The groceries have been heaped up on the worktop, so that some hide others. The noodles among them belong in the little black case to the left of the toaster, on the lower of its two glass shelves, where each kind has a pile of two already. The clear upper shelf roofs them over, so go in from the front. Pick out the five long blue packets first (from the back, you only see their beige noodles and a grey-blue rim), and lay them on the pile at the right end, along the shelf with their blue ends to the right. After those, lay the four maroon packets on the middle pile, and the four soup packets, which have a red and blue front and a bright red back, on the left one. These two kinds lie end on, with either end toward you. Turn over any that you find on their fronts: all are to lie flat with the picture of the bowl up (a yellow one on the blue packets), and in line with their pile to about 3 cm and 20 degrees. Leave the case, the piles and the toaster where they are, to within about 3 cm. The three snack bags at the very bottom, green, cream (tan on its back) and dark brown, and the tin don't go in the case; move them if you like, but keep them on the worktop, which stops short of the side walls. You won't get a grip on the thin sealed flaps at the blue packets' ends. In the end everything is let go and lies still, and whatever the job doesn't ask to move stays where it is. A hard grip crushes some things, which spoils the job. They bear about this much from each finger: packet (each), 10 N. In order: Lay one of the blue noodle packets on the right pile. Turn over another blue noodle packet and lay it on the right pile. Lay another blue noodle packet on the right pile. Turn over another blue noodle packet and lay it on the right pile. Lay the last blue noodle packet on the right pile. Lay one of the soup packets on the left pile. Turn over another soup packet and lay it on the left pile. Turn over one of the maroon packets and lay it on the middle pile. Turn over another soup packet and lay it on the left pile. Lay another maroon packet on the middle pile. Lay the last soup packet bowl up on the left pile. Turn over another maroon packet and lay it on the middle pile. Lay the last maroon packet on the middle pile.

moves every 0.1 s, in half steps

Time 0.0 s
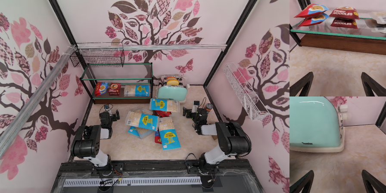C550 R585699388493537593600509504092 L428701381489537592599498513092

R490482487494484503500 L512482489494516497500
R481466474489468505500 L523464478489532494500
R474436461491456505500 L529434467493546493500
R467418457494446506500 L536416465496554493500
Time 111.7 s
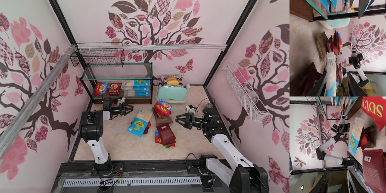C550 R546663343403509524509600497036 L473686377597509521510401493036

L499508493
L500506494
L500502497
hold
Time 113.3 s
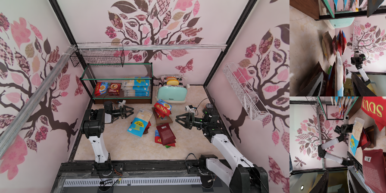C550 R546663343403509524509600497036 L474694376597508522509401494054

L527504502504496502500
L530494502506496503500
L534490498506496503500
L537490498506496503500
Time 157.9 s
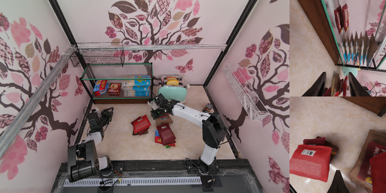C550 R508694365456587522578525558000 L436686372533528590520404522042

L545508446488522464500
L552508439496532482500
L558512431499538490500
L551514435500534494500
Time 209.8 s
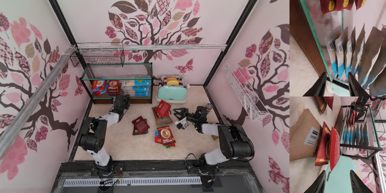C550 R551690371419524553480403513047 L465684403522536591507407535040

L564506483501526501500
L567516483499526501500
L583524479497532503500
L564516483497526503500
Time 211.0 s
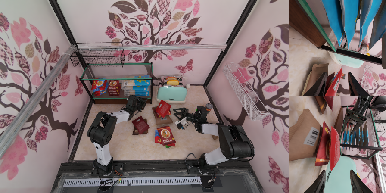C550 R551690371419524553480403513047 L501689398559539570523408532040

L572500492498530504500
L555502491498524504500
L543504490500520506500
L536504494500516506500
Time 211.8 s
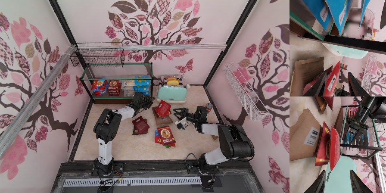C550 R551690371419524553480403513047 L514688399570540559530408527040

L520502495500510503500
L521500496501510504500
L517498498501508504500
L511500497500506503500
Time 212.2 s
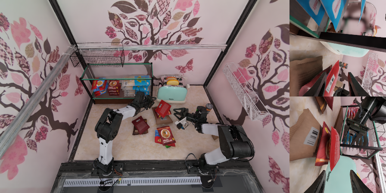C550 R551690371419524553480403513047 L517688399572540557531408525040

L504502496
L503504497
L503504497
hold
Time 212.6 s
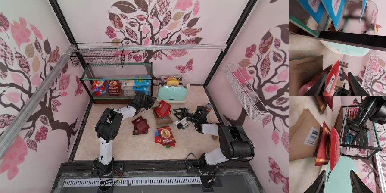C550 R551690371419524553480403513047 L517688398572541556532409526040

hold
hold
hold
R494506508504498502500 L501520499503498500460
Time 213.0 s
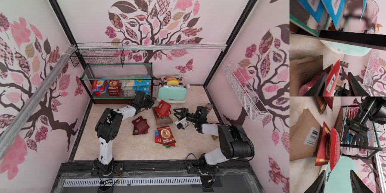C550 R551690371419524554480403513047 L517688398572541555532409525029

R487514518510496502500 L501542501506496497460
R480524525507496502500 L506562494503496497483
R471528528 L507578485497498500500
R460512533504500502500 L513554482
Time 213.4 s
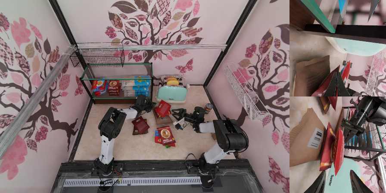C550 R548695372418524552480403512047 L520698396573542554534409526000

R457498541504504502500 L517520483
R467490537504504502500 L510498490503496497500
R474492536 L506496494502494496500
R475498532 L499500496500492497500
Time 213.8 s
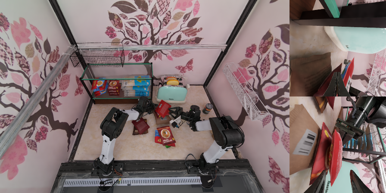C550 R543694376418523552480403511047 L523699394574542553534409524000

R472502529 L499502496500492497500
R473500526 L502502493500494497500
R480500525499504501500 L499502493
R481500524497502500500 L497504494
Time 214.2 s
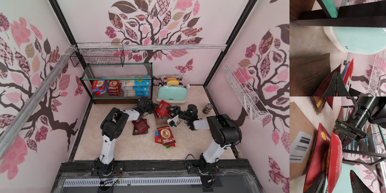C550 R539695378418523552480403512047 L523699395573541555534409524000

R480500522 L496504493
R475498521 L497504491
R476498518499500501500 L499504490
R480496517 L500504489
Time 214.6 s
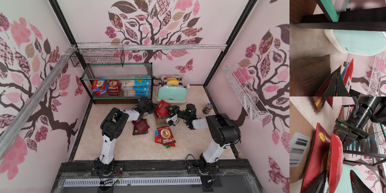C550 R537695379418525552479403514047 L523699395572541557533409524000

R484496515 L502504487
R487496515 L502502490
R488496514 L503500492
R490496513 L504498493
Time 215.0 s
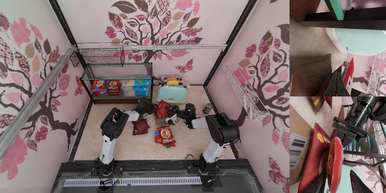C550 R536695380418525552480403514047 L523700394572541556532409525000

R491496508 L503498494
R497498506 L499496499
R500498503 L494496503
R500498503 L494496506
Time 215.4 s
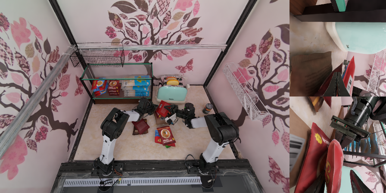C550 R535695381418524552480403514047 L524700393573541555532409525000

L494494506
L496494504
L496494504
L497492506
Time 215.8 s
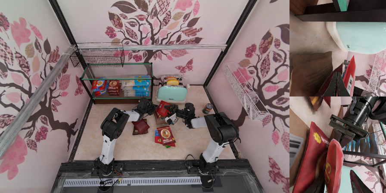C550 R535694381418524552480403513047 L524700393573541555532409526000

L497492506
R500500500500500500479 L498496504
R500500500500500500479 L500500500500500500500
R500498500500500500488 L479480501501500499500
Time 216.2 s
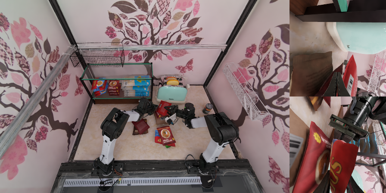C550 R535694381418524552480403513029 L523700393573541555532409526000

L455460502503500497500
L438442499504500496500
L446450504504500496500
R503490492497498500500 L452452490510496496500
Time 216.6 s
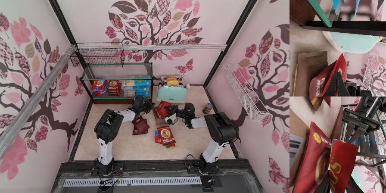C550 R535695381418524552480403513028 L516691393573538556529408525000

R505484482494496500500 L458458471511492497500
R506476472492496500500 L454452458514488497500
R506474472492496500500 L465444475517488498500
R507466455499494501500 L464438477521484493500
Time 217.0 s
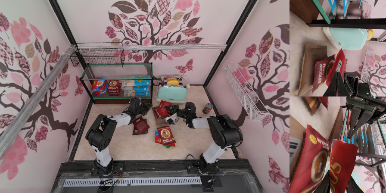C550 R536691379418525552480403514028 L510685385572535560528406522000

R508464437501492504500 L460450467520482492500
R512458420504490504500 L450460451516478490500
R509464434504490504500 L464462468514482492500
R493464446507492507500 L465460467517482489500
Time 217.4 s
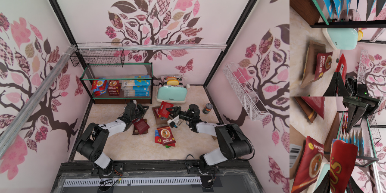C550 R537684370416521550482402510028 L503680377568529567523404518000

R478470451508496509500 L461468460517480486500
R469468447510498510500 L452480441516476485500
R477464461511500509500 L464476460514480486500
R466458488511504512500 L464470462516478485500
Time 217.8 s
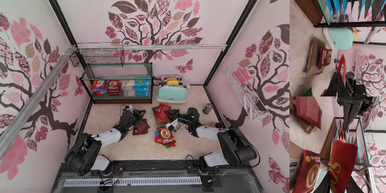C550 R531681363414517548485401507028 L496678367563523574518403515000

R450462506510506513500 L461474460516476485500
R432464510508506514500 L452486441513474485500
R450468517510508513500 L463486458512478486500
R451460522510510513500 L460478461512476486500
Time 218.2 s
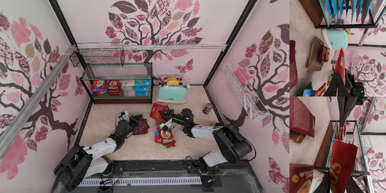C550 R520679362412512547489401506028 L491677357558515580511401511000

R446458521511508514500 L460476455513472485500
R435458518508504514500 L457478444512470486500
R447466514507504513500 L461484460510472487500
R460468516508506511500 L471488489506474492500
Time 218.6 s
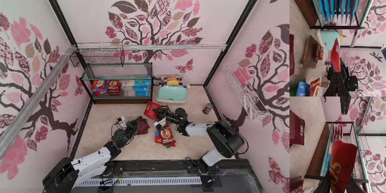C550 R511676363412508546493400504028 L488672347554504584503400503000

R467470515507506510500 L481500507501478499500
R469470513507504510500 L493498510501482499500
R474472511507504510500 L498494507503486497500
R480474511507504507500 L500488508504488496500
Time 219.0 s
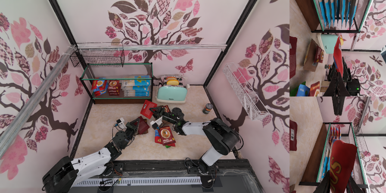C550 R504674364412505546496400503028 L486672347547504588503400503000

R484478510507504507500 L500484508506490494500
R484476510507504507500 L500482508506492494500
R486478508507504507500 L501480507506492494500
R486478508506502506500 L504480507506494494500
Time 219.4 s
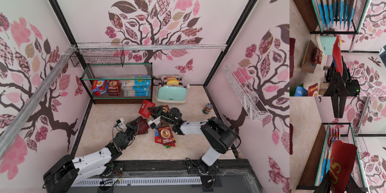C550 R501674365412504546497400503028 L486671347545502589501400501000

R489478508506502506500 L504482507504494496500
R494480508506502506500 L504484507504494496500
R497484506504504504500 L504482507503496497500
R500486506504504504500 L504484507503496497500
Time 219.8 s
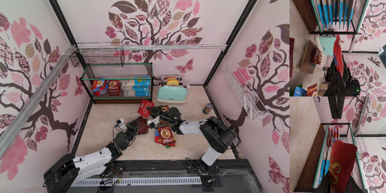C550 R500673365412503546498400502028 L486671347544501590501400501000

R501484504504504504500 L503484509
R503484506504502504500 L503484509
R503484506504502504500 L503488506
R501486504506502503500 L503492503
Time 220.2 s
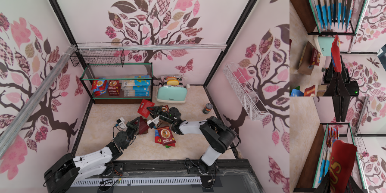C550 R500672365412502547499400502028 L487670348543500591500400500000

R501488504
R501492504
R501496501
hold
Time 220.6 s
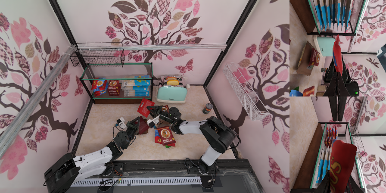C550 R500671366412500547500400500028 L487669348542499591499400500000

hold
hold
L500500500500500500540
L500500500500500500540
L512500519496504496540
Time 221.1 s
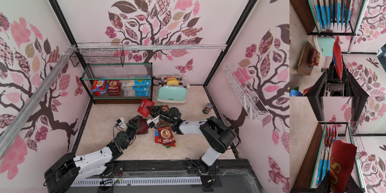C550 R500671366412500548500400500028 L487669348542499591499400500043

L526500536493506490520
L523498533493506490512
L518494533496506490500
L512486530502504490500
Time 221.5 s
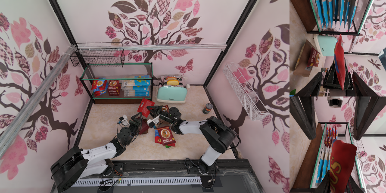C550 R500671366412500548500400500028 L490670353544502590498400503058

L513488534502502493500
L509494524
L505494520
L502496520
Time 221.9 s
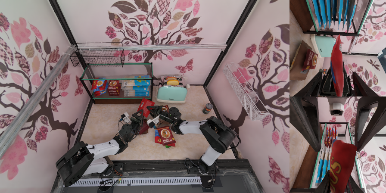C550 R500671366412500548500400500028 L493669358544501590497400502058

L504500521499498496500
L502500520
L501500518
L500500520
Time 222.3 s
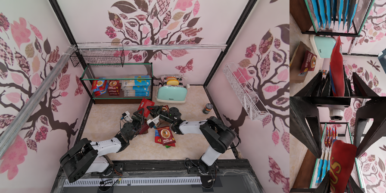C550 R500671366412500548500400500028 L494669360543501590496400503058

L498502516
L498500510
L496500504
L496500504
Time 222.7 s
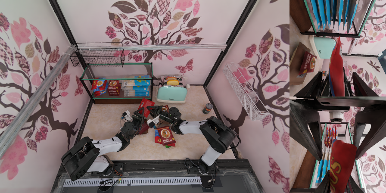C550 R500671366412500548500400500028 L494669361543500590496400502058

L496502504
L496502504
L496502504
hold
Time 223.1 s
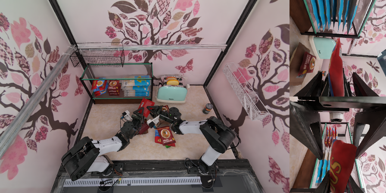C550 R500671366412500548500400500028 L494669362543500590495400503058

hold
hold
hold
L499502499500498503468
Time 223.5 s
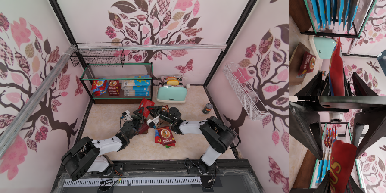C550 R500671366412500548500400500028 L494669362543500590495400503051

L499502499500498503468
L499502499500498503482
hold
hold
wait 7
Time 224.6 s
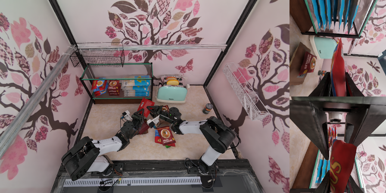C550 R500671366412500548500400499028 L494669362543501590495400503029

R500502500500500500510 L499500501
R500500500500500500510 L500500500500500500500
R524500482500498500506
R549500467500496500500 L506496497
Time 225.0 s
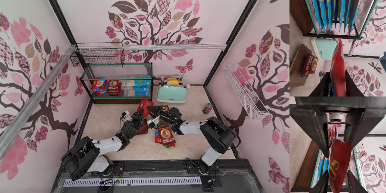C550 R501672364412501548499400500037 L493670362542502591497400504029

R563498453500494500500 L506494497
R573496463499498499500 L494498500500506500500
R577502473497502497500 L482502501500510503500
R567512480494504494500 L479506501500510503500
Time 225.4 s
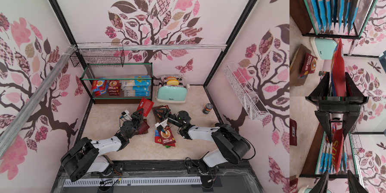C550 R514670359413501550499400500037 L492669363543501590497400503029

R568518493492508491500 L463512505498506510500
R572520503492512489500 L457520505498504516500
R568518507492514489500 L457520505498502518500
R563514508493514490500 L445518509500500523500
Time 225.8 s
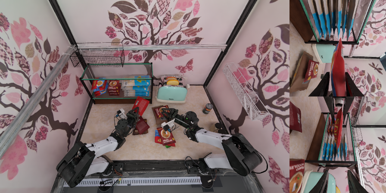C550 R526670360418504558496400502037 L484669365541502591502400502029

R558512511495514491500 L436520511501500530500
R558510514495514491500 L429520513501500533500
R535512508494508494500 L428518514501498535500
R514514500494502494500 L432518513501500535500
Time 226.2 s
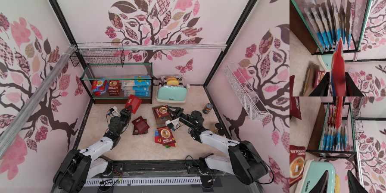C550 R535669363424506565494400503037 L470669369534506594516401500029

R502518496496498496500 L430514517501498535500
R499516496496498496500 L432506521502494531500
R499512496 L433496525505490528500
R500510497 L460488519520500564500
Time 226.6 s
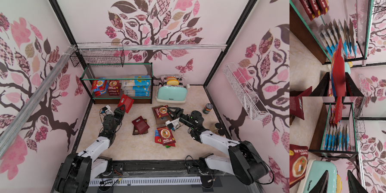C550 R535670363424508564493400504037 L457671372526511596532405502029

R500508497 L484484512533510601500
R500504497 L503490506539516634500
L506492506543518649500
L503492506545518657500
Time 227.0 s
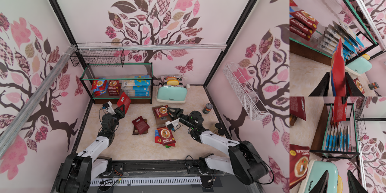C550 R535671362423509564492400505037 L457670372526510596579441485028

L503492506547518659500
L503492506547516662500
L501490507547516662500
L501490507547516662500
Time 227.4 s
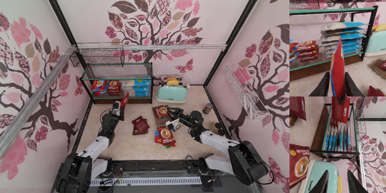C550 R535671362423509564492400505037 L457671372527511596594517472028

L501490507547516662500
L473492518534514628500
L447494529521510594500
L447494529511506558500
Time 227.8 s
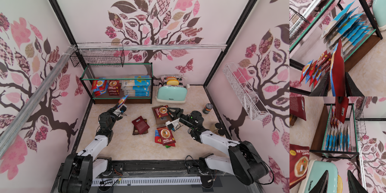C550 R535671362423509564492400505037 L450671375523513597565571475028

L448494530505504543500
L453494531501506535500
L438490540501502533500
L448490533501500524500
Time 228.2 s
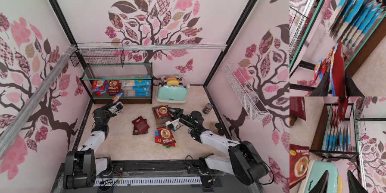C550 R535671362423509564492400505037 L439669380518515597551583478028

L453492531500502523500
L448490533501500524500
L433484542501496527500
L448488533501498521500
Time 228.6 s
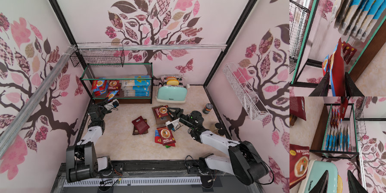C550 R535671362423509564492400505037 L429667385512516598541589480028

L451486536500500523500
L448486538498500524500
L432482548498496527500
L445488536498498521500
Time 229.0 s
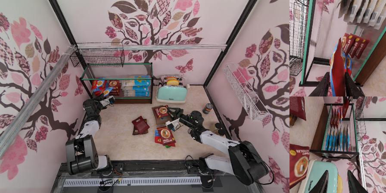C550 R535671362423509564492400505037 L419664391506517598529594482028

L447490537497498523500
L444492540497498525500
L437486547498498527500
L447490537498498521500
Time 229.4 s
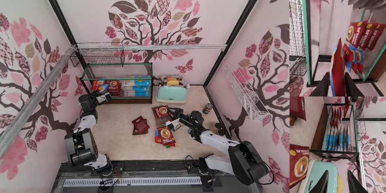C550 R535671362423509564492400505037 L410660397500518598517597483028

L457492530497500520500
L465494528497502517500
L467496529497500514500
L470498523497500511500
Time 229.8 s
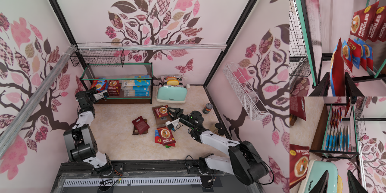C550 R535671362423509564492400505037 L404658401497518598507598483028

L475502521497500508500
L477502516497500506500
L477502516497500506500
L477502516
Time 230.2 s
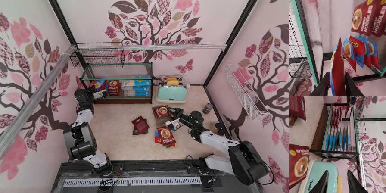C550 R535671362423509564492400505037 L402657403496518598502598482028

L478502515498500504500
L478502515
L483506511
L487506510
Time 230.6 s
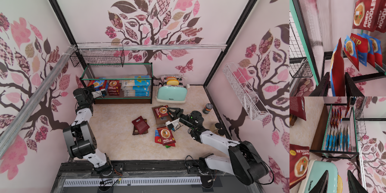C550 R535671362423509564492400505037 L400656405495518598499598482028

L493508507
L493508507
L493506507
L493506507
